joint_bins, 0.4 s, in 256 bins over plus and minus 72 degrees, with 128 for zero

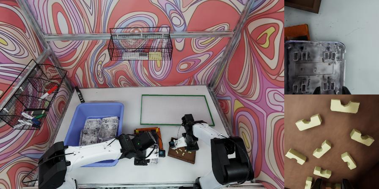R joints 5 90 46 -47 5 -90, 235 -298 18, 0 -9 -100, 100 8 -1, 23. L joints -65 98 70 -39 2 31, 159 -54 95, 12 -36 -93, -99 6 -16, 26. Camera -100 -44 873, 66 1 -75, -1 -100 -3

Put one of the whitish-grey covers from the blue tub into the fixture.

128 128 128 128 128 128 67 128 127 127 128 128 127 70
